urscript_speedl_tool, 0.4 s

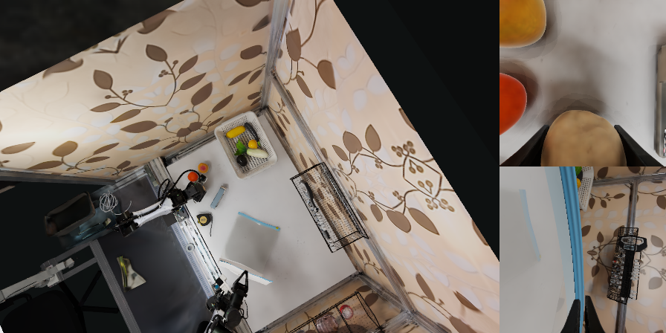R -18 1112 -379, 36 34 87, 16 -94 30, 5. L -290 1371 8, 24 95 20, 82 -8 -57, 65. Camera 1404, 0 99 11, 100 0 0

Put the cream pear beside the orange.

speedl(in_tool([0.000, -0.006, 0.005, 0.00, 0.02, 0.00]), a=5) # right
rq_move(255) # right
speedl(in_tool([-0.007, -0.003, 0.016, 0.01, 0.01, -0.01]), a=5) # left
rq_move(93) # left
